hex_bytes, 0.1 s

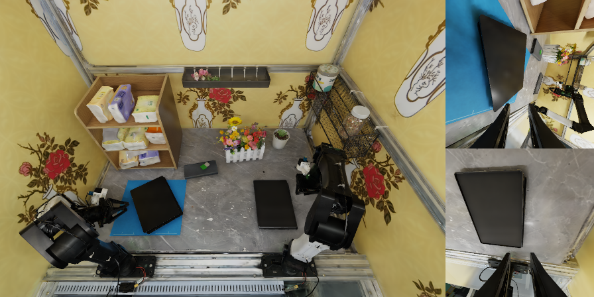R 319 752 384, -14 99 -2, 99 14 0, 30. L -405 762 328, 69 55 48, 44 -84 32, 28. Camera 882, -1 77 64, 100 1 0

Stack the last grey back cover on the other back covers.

800800800800800800A8A800800800800800800AE5
